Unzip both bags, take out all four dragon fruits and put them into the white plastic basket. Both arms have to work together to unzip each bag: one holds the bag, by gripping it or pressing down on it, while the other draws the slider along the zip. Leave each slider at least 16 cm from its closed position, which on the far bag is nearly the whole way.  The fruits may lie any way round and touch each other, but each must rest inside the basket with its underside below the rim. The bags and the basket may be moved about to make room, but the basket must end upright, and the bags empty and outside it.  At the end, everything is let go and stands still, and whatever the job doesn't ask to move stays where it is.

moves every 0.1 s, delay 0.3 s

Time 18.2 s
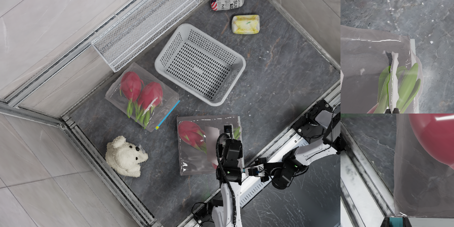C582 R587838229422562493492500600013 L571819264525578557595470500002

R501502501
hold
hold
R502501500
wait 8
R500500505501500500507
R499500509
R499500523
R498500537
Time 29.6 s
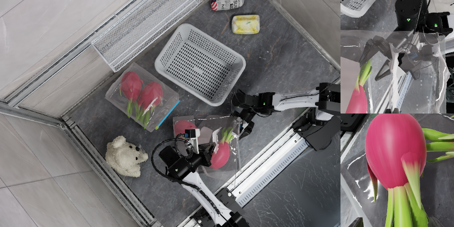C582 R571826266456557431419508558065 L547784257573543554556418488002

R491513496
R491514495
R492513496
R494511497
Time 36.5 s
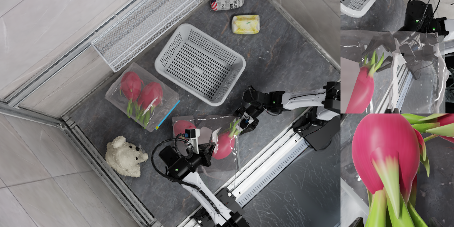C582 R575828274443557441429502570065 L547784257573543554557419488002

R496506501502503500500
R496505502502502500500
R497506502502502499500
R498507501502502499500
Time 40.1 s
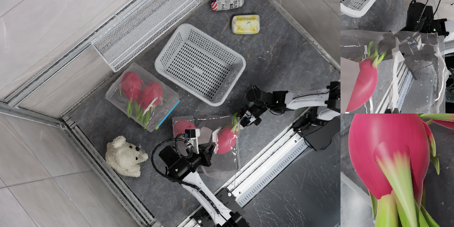C582 R579829278440559446435503576016 L547784257573543554557419488002

R527472524496506507500
R526471523496505507500
R529473521495505506500
R521482512495502505500
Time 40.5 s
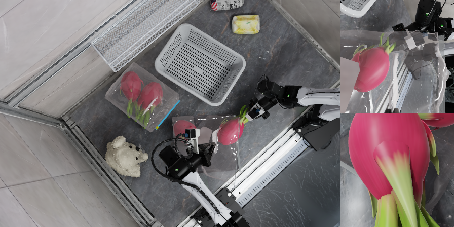C582 R586823286434556451442502581016 L547784257573543554557419488002

R523475516494504505500
R526467524494508506500
R519454536494513507500
R507444541495514508500
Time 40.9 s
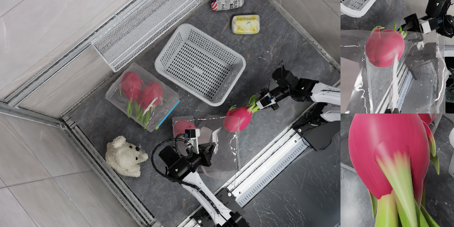C582 R593816296426552457450501587016 L547784257573543554557419488002

R490450535494511506500
R481461530494510504500
R477472526493510502500
R481479522495508502500
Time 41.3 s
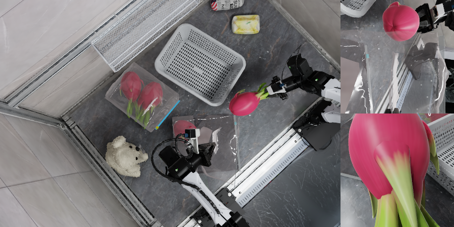C582 R599804309417547469466502594016 L547784257573543554557419488002

R479481522498508502500
R478482521500507502500
R477484520501507502500
R478484519502506503500
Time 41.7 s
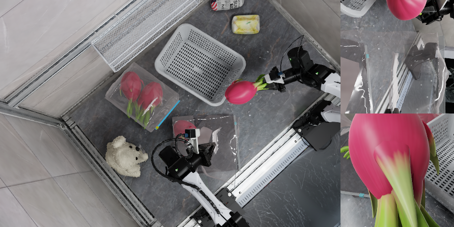C582 R594798316415545474475509596016 L547784257573543554557419488002

R481485517503505503500
R483484516503504504500
R484484515503504504500
R485485514503503504500
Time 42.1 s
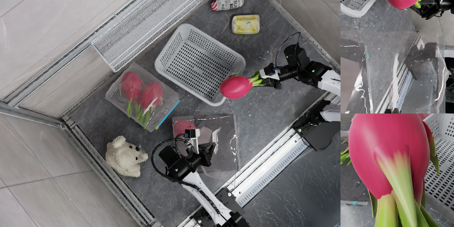C582 R590797320415547478481513597016 L547784257573543554557419488002

R485485513504503504500
R484485513504503504500
R487485511504502505500
R489485510504502505500
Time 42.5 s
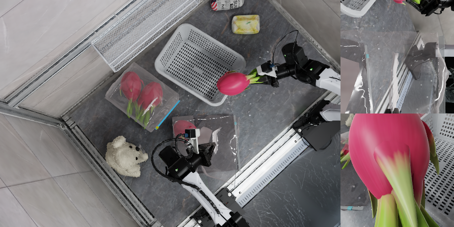C582 R587796322414548480485514598016 L547784257573543554557419488002

R491486509504501505500
R491486508504501505500
R491486507504500505500
R491486507504500505500
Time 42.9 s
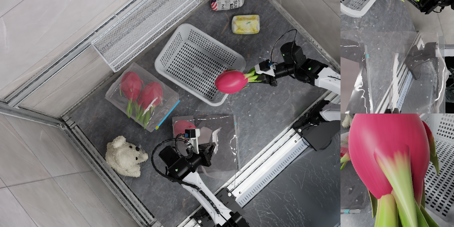C582 R586796323414548482487514598016 L547784257573543554557419488002

R493487506504500505500
R495492504503500503500
R498496501
R499498500
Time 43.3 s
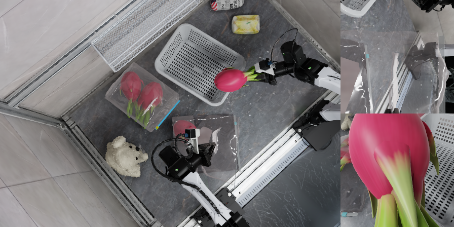C582 R584794325413547483487512598016 L547784257573543554557419488002

hold
hold
hold
R488502509499503498500
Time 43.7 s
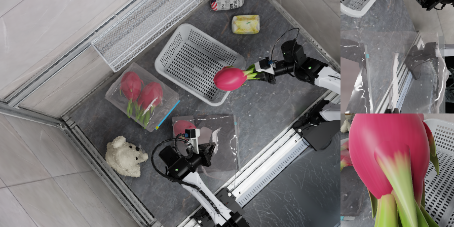C582 R584792325412545484487510599016 L547784257573543554557419488002

R476502517498507497500
R466503525497510496500
R475503520498509497500
R475505521498510497500
R472508522498510497500
R465511525498511497500
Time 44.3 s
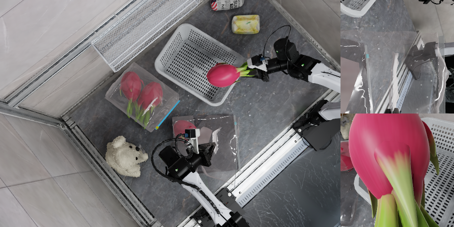C582 R576793330413548487491512599016 L547784257573543554557419488002

R474509520498509497500
R476512519498509497500
R473513519498509498500
R466518521498509497500
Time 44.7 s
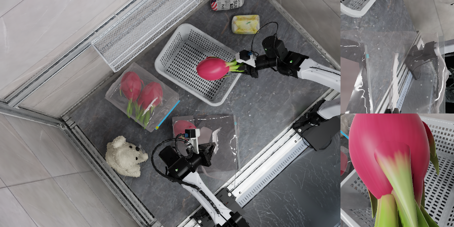C582 R567796335414551492500515599016 L547784257573543554557419488002

R475516516498507498500
R477519515498507498500
R477521514498506498500
R470525516497506498500
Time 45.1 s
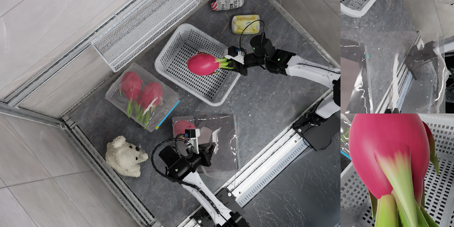C582 R557802340416554496507518598016 L547784257573543554557419488002

R477521511498505498500
R480524510497505498500
R480525509498504499500
R475528511498504500500
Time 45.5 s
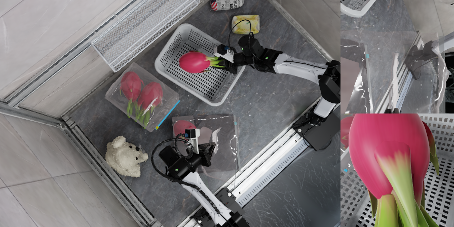C582 R549809344418557499513521597016 L547784257573543554557419488002

R481526508498503499500
R486524506498503499500
R489518505
R490515506
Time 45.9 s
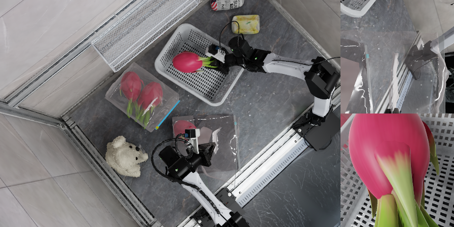C582 R543818346419559499517524596016 L547784257573543554557419488002

R492516505500501501500
R493515504
R494512504
R494510503
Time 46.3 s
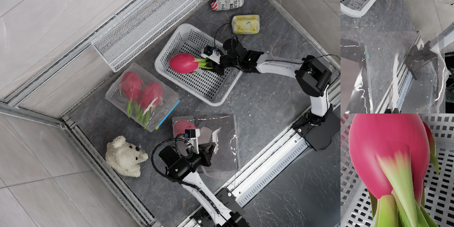C582 R540825347420560499518526595016 L547784257573543554557419488002

R494509502
R494510502500501501500
R495511502
R497509503
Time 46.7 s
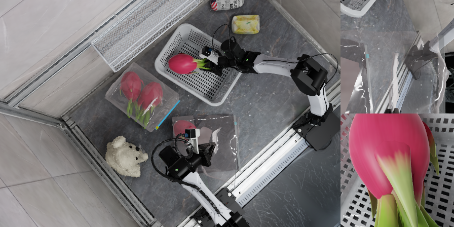C582 R539828347420560499519527594016 L547784257573543554557419488002

R498506503
R500506502
R500506502
R500506501
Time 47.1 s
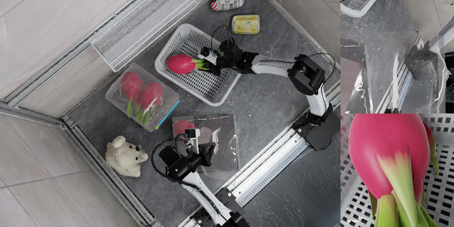C582 R537830347419559499519527594016 L547784257573543554557419488002

R500506501
R501505501
R501505501
R502505500
R502505500
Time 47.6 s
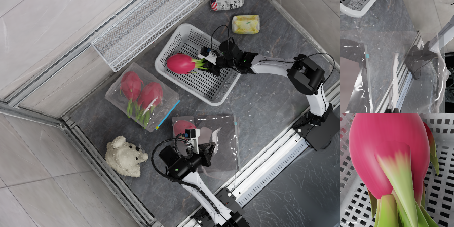C582 R537830348419558499519527594016 L547784257573543554557419488002

R502505500
R502504500
R502504499
R502504499
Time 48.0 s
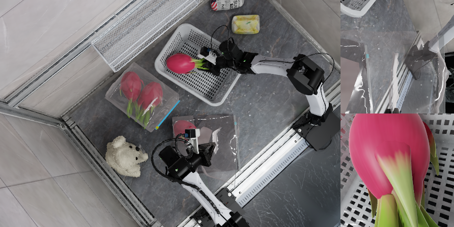C582 R537830348419558500519527594016 L547784257573543554557419488002

R502504499
R502504499
R502504499
R503503499499500498531
R503502499499500498531
R504497499499500499519
R505489499
R508477498502501502500
R512467496502502503500
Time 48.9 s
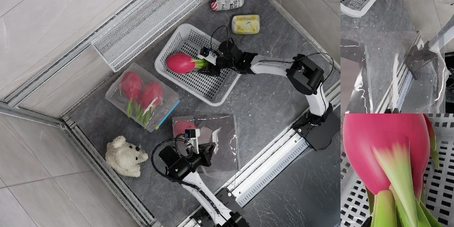C582 R537832348420560499520527594045 L547784257573543554557419488002

R517450491504505504500
R518432487506507507500
R521422477508509509500
R524421469508511511500
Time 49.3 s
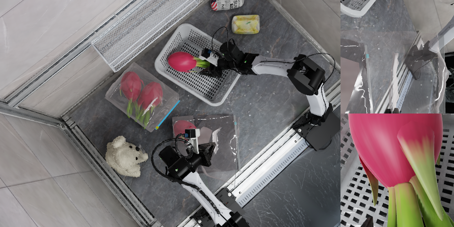C582 R541833346422563500522528593046 L547784257573543554557419488002

R526436467506512510500
R525450471505512510500
R524460476504512509500
R518469486503510508500
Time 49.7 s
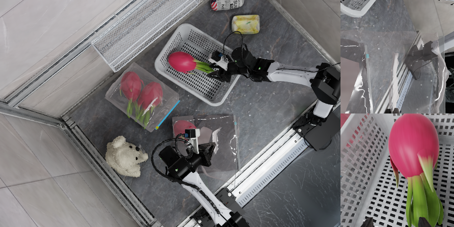C582 R548814337420559509527523593046 L547784257573543554557419488002

R518470483503509509500
R519471478503508511500
R524473470503508511500
R517472478502507512500
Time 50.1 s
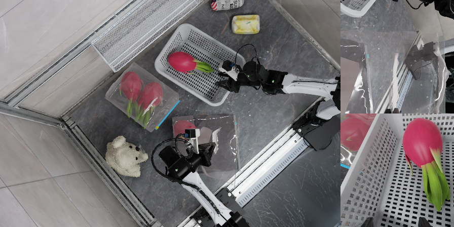C582 R555806327419556517534522592046 L547784257573543554557419488002

R515473479502508513500
R515479477502509513500
R519484468501509513500
R514481477501508513500
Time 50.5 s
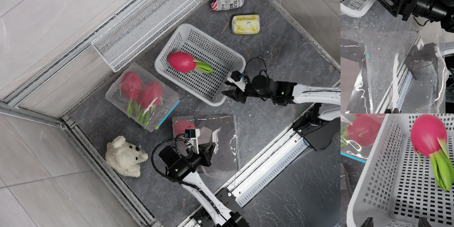C582 R561804317418553521537521591046 L547784257573543554557419488002

R511482481500509514500
R509485479500510515500
R511492471499509515500
R508489478499508514500
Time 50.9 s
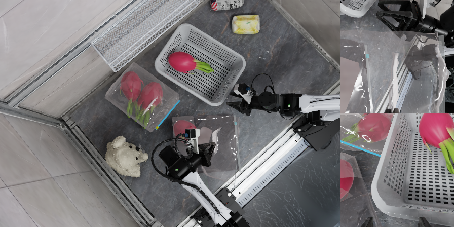C582 R566805305416549524539522590046 L547784257573543554557419488002

R503488482498510515500
R499491480498510516500
R499500471497510515500
R501501479497509512500
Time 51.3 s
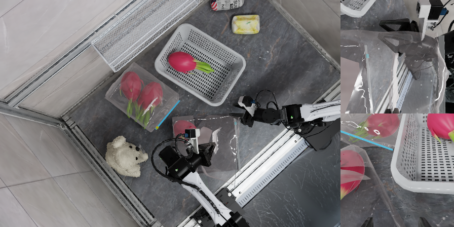C582 R569808294415545527540524589046 L547784257573543554557419488002

R497498483497510513500
R494496482496510514500
R491501474496510514500
R491495478496508513500
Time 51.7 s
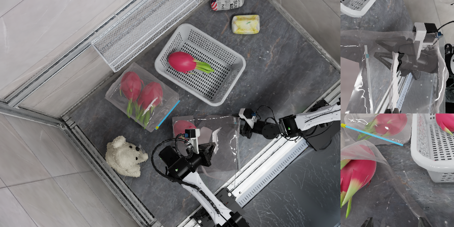C582 R569813283413540530542526587046 L547784257573543554557419488002

R486489479495509515500
R483489478494509516500
R481496471495508515500
R486496478495507512500
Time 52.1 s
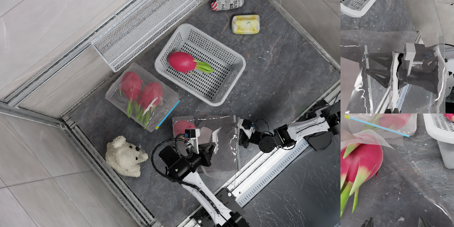C582 R567819274413536533544527586046 L547784257573543554557419488002

R485495480495508512500
R482494479495508512500
R479498474495508511500
R485499479496506509500
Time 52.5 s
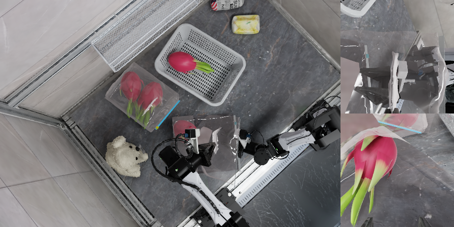C582 R563823265412531536545530584046 L547784257573543554557419488002

R486498486497506508500
R486497492497506507500
R484497493497505507500
R487496494497504506500
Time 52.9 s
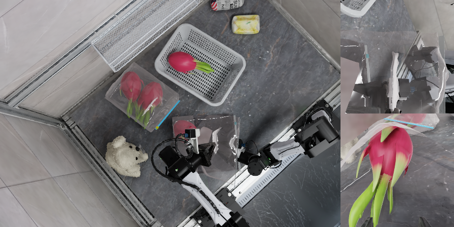C582 R556827255412526539546535581046 L547784257573543554557419488002

R490495495498504506500
R492494496498504505500
R493494496498503505500
R493494497498503505500
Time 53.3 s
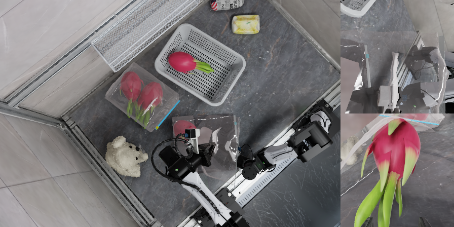C582 R552829252412524541548537580046 L547784257573543554557419488002

R494495497498503504500
R493495497498503504500
R496494498498502504500
R498494499499502503500
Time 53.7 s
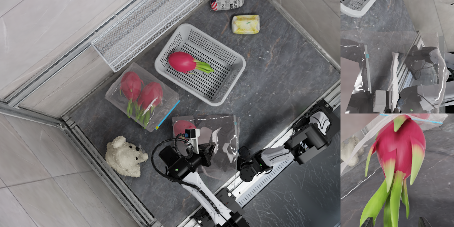C582 R549830251412522543548539579046 L547784257573543554557419488002

R500494501499502503500
R500493501499502503500
R500492501499501503500
R500492501499501503500
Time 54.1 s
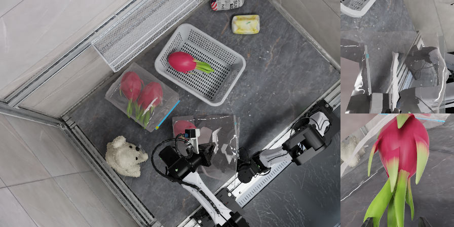C582 R548831250412522543548539578046 L547784257573543554557419488002

R500492500498501503500
R500494500
R500495500
R500496500
R500496500
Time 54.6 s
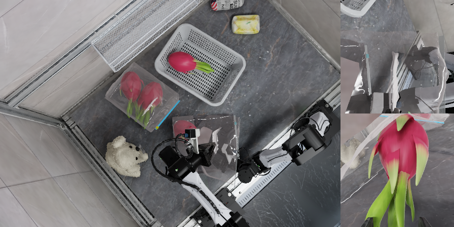C582 R548830250412521544548541578046 L547784257573543554557419488002

R500497500
R500497500
R500497500
R500497500
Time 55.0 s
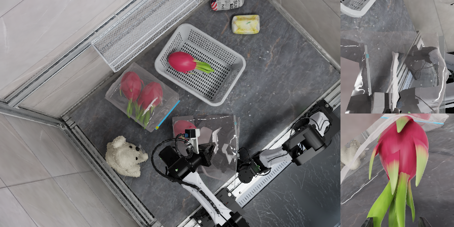C582 R548830250412520544548541577046 L547784257573543554557419488002

R500497500
R500497500
R500497500
R500498500
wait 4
R496501502502501500510
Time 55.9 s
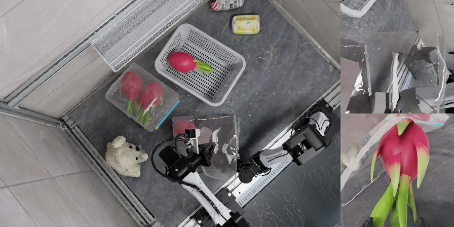C582 R548829250412520544548542577046 L547784257573543554557418488002

R492501503503503501510
R483502506505505502506
R476504508506506503500
R481511508506505501500
R485517513506504499500
R487516513505503498500
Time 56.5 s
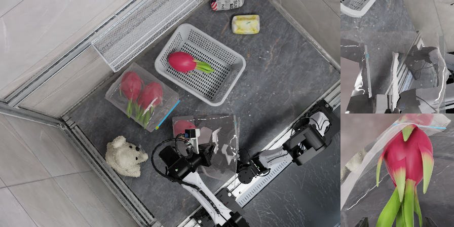C582 R545826249412517545548543576055 L547784257573543554557418488002

R485513510504502499500
R486513509503501498500
R488515507503500498500
R489516506503500497500
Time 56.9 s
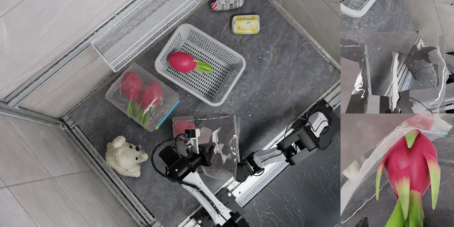C582 R541827252414514549550542576056 L547784257573543554557418488002

R488517505503499497500
R488518505503499497500
R490518504503499497500
R492518503502499497500
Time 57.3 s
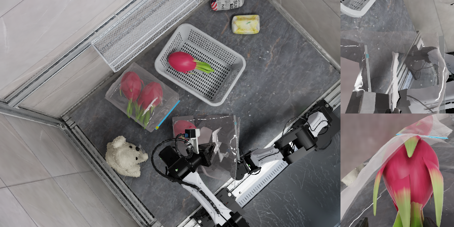C582 R538826254415513550551542575056 L547784257573543554557418488002

R495516501502498497500
R495515500502498497500
R495515501502499497500
R496515501502499497500
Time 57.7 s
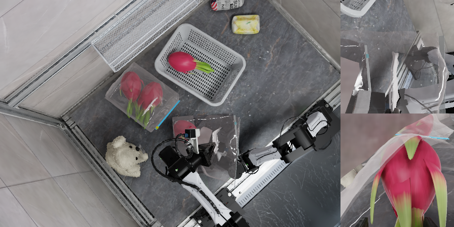C582 R536827255415513551551542575056 L547784257573543554557418488002

R497514501502499497500
R498510501
R499508501
R500508501
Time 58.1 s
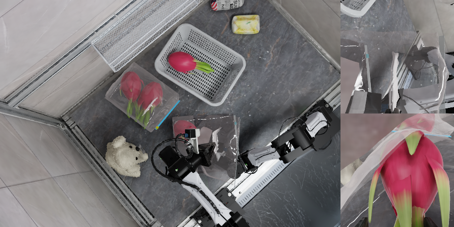C582 R535828255415513550551541576056 L547784257573543554557418488002

R501508501
R501508501
R502507501
R502507501
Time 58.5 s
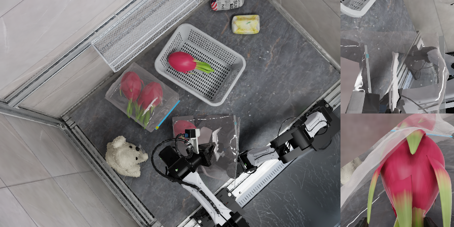C582 R535828255414513550551540576056 L547784257573543554557418488002

R502507501
R502507501
R501507501
R501507501
R501506501
R501506501
R502506501
R501506501
R501506501501500498460
R501506501501500498460
R501503500500500499463
R501499497500499500480
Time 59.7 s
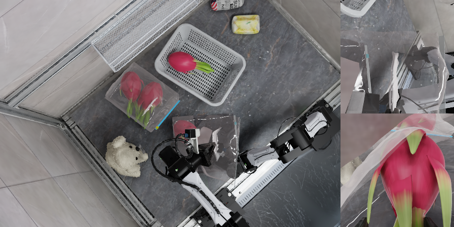C582 R535829255414513550551540576046 L547784257573543554557419488002

R501499496500499500482
R501499497500499500483
R501499498500499500483
hold
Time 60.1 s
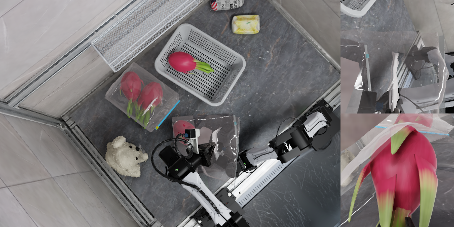C582 R535830256415514551552539576018 L547785257573543554557419488002

hold
hold
R500499498
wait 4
R500499498
hold
hold
R506497498499500499504
R512496496
R526493493497502497500
R538490488495503496500
R534490489496504497500
R535485489495506497500
R536481492494508497500
